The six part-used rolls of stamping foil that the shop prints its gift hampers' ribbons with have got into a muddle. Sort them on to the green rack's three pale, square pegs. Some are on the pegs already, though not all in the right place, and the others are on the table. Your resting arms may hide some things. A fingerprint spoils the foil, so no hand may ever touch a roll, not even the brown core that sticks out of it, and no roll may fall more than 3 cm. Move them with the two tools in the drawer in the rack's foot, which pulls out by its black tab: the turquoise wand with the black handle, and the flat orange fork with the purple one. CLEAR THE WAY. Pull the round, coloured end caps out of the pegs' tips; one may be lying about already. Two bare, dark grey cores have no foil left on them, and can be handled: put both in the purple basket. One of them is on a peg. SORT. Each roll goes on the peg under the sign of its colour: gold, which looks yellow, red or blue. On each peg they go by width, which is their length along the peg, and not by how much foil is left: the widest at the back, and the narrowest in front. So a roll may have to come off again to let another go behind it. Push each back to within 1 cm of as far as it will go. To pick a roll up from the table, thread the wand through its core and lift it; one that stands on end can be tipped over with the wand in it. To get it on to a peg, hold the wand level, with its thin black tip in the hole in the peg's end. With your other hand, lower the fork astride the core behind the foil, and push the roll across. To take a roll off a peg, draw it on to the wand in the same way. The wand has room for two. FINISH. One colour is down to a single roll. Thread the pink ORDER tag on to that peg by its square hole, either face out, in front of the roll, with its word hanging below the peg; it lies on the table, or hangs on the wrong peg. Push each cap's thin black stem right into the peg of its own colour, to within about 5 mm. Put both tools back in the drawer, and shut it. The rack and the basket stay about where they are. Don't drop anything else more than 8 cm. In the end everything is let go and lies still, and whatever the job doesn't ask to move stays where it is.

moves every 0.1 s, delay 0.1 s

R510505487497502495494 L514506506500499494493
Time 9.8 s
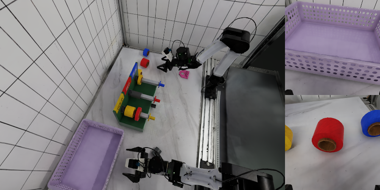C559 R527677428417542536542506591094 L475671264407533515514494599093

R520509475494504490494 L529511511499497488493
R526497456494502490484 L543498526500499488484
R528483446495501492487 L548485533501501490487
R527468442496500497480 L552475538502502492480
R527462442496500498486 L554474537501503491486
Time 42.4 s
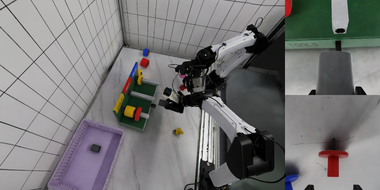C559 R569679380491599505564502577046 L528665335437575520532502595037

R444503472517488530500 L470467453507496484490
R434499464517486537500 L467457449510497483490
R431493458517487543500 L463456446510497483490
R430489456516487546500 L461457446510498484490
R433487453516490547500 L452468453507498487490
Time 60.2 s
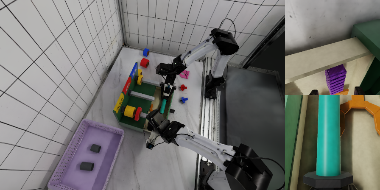C559 R532688358477572435405498531035 L511683312476587543412462529036

R497500502
R497500502
R498499501
R498499501
hold
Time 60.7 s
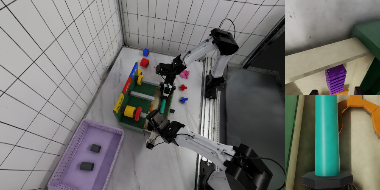C559 R532689358476573436405497531035 L511683312476587543412462529036

hold
R500500500500500500465
R500500500500500500465
R500500500499500500476
R500500499499500500476
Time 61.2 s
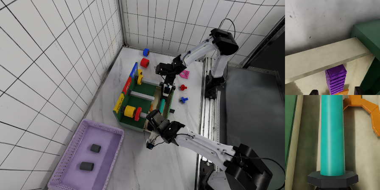C559 R531689359476573436405496531025 L511683312476587543412462529036

R500499499499500500476
R501500499
R500500499
R501500499
R501500499
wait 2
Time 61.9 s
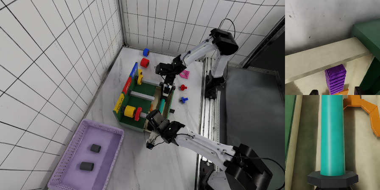C559 R531689359476573436405496532025 L511683313476587543412462528036

hold
R508489500501500503490 L496498502502499505500
R513479500503500507490 L493496505504499509500
R518468505503500508490 L493504506503499508500
R517459511504501508490 L491510508502499505500
R514452511502501506490 L491512509
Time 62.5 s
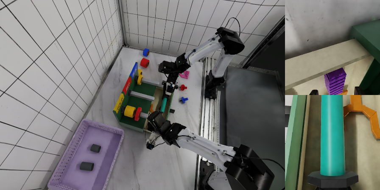C559 R534681359470572437406489532025 L510684313472584545414457527036

R514451510500501504490 L492515508
R512456509497504503490 L496514505498500500500
R510459508494508504490 L500511503498500499500
R505465516488515506490 L500508501
R498469524483522508490 L499507500
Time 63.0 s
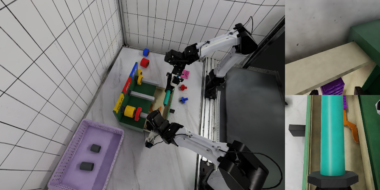C559 R537665363460567437410484540025 L509687315471584546414456527036

R493476535480529508490 L499507500
R487476539478533509490 L499507500
R483478546478537509490 L499507500
R480480551478540509490 L500507500
R477491553478542506490 L500506500
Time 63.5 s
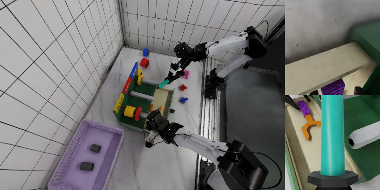C559 R536663380432552448437496578025 L509688315472585545414457527036

R475500554478542504490 L499502500
R474503554480543505490
R474503556481543506490
R476500555481543509490
R477496556482543511490
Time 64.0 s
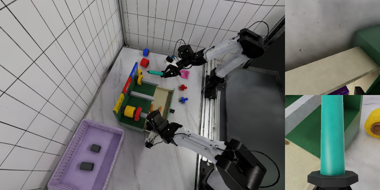C559 R530673396415545474483523596025 L509689315472585544414457527036

R482495552483540512490
R485493548485537513490
R490490540489530513490
R493488533493523512490
R491479523499515512490
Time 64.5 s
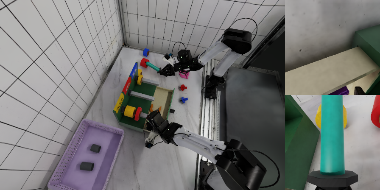C559 R527680408409542497516542589025 L509689315472585544414457527036

R489474515502509512490
R490475510504506510490
R492478510504505508490
R493481509505504507490
R493481508505503507490
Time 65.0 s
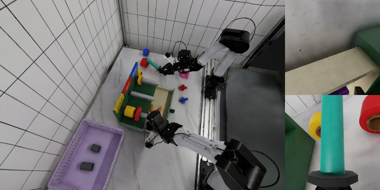C559 R526678410408538502521547586025 L509689315472585544414457527036

R493481508505503507490
R493481508505503507490
R493481508505503507490
R494484506504502506490
R496488503503501505490
R498492501502501503490
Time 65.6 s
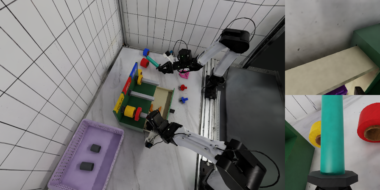C559 R525674413406534506521545587025 L508689315472585544414457527036

R499496500
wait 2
R501502500
R501502499
R501502499
R501502499
R501502499
R501502499
R501502499
R501502500
R501502500 L500500500500500500490
R501502500 L500500500500500500490
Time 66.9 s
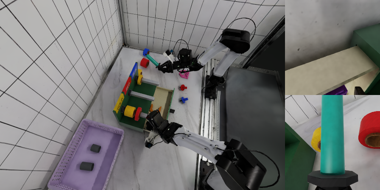C559 R524673413405532507521544587025 L508689315472585544414457527032

R501502500 L500500500500500500494
R501502500 L500500500
R501502500
R501502500
R516516492494497488490 L506503496499500493500
R532531484489494478490 L511505491497500486500
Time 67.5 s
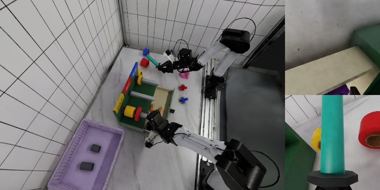C559 R524673412406532507521544587025 L508689315472585544414457527026

R540531485487495474490 L516506490495501481500
R543532489486497473490 L521507489494501477500
R539534493485499472490 L522507490493502476500
R532532495484501474490 L522507491493503476500
R518529500485502477490 L518506492494502479500
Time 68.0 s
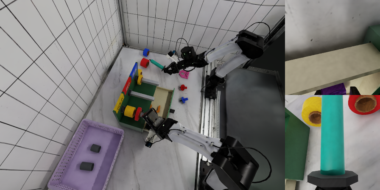C559 R536679410416554501531548582025 L512688315489591541408475531026

R509527505486503480490 L514505492495501483500
R497522508490503486490 L510506494496500489500
R491517509492502491490 L508507496497500494500
R489511507495501495490 L506506496498500497500
R488507508496500497490 L504504497
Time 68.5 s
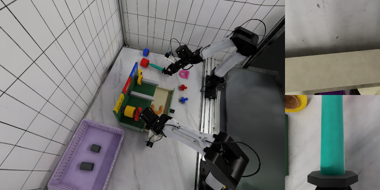C559 R536686413427568497543550575025 L515690315503593536406490534026

R494507505497501497490 L503503496
R501509502497501497490 L503503496
R503508500497501497490 L503503496
R503508500497501497490 L503503496
R503508500497501497490 L503503497
R503507500497501497490 L503503497
R503508500497501497490 L503503497
R503508500497501497490 L503503497
R503506500497500498490 L504503497
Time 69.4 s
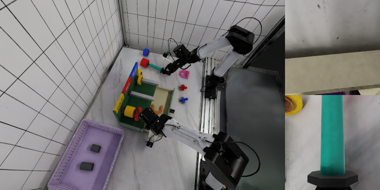C559 R535688414428570496545550574025 L515690314503593536406490534026

R502503499 L504503498
L503503498
R500500497 L502502498
R499500498 L502501499
L502501499
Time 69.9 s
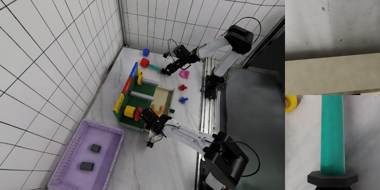C559 R535689415429571495546551573025 L516690314504594535406491533026

hold
hold
hold
hold
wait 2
L500500501500500500474
